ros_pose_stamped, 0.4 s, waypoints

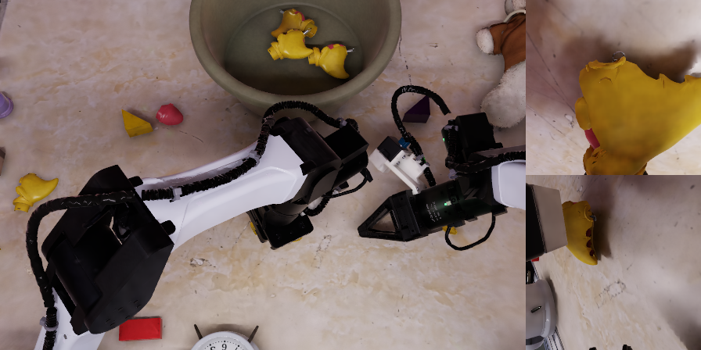R 244 -122 49, -13 81 -58, 33 -51 -79, 16. L 255 36 45, 4 27 -96, -87 -46 -17, 21. Camera -7 -1 850, 39 4 -92, 2 -100 -4
right_pose: {position: {x: 0.2442, y: -0.1219, z: 0.0487}, orientation: {x: -0.869, y: -0.180, z: -0.019, w: 0.460}}
right_gripper: {position: 0.0163}
left_pose: {position: {x: 0.2552, y: 0.0361, z: 0.0449}, orientation: {x: -0.852, y: 0.504, z: 0.051, w: 0.128}}
left_gripper: {position: 0.0214}

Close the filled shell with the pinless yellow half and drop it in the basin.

right_pose: {position: {x: 0.2438, y: -0.1215, z: 0.0493}, orientation: {x: -0.870, y: -0.184, z: -0.021, w: 0.457}}
right_gripper: {position: 0.0159}
left_pose: {position: {x: 0.2514, y: 0.0360, z: 0.0618}, orientation: {x: -0.853, y: 0.502, z: 0.059, w: 0.134}}
left_gripper: {position: 0.0108}
